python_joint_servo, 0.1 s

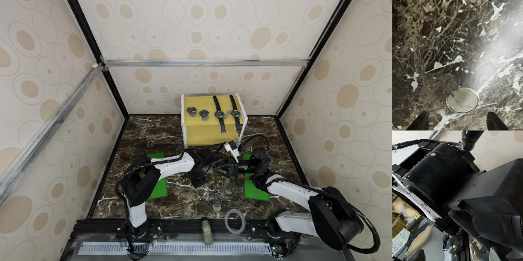R joints 28 73 26 45 -64 38, 204 -33 237, -2 100 -2, 75 0 -66, 58. L joints -49 104 68 -50 1 11, 217 46 46, 1 -7 -100, -86 -50 2, 54. Camera -119 53 876, 64 0 -77, 0 -100 1
right.servo_j([0.484, 1.272, 0.459, 0.780, -1.115, 0.666])
right.gripper.move(0.058)
left.servo_j([-0.864, 1.815, 1.190, -0.877, 0.022, 0.189])
left.gripper.move(0.054)

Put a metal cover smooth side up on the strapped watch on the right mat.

right.gripper.move(0.059)
left.servo_j([-0.876, 1.826, 1.184, -0.915, 0.000, 0.166])
left.gripper.move(0.055)
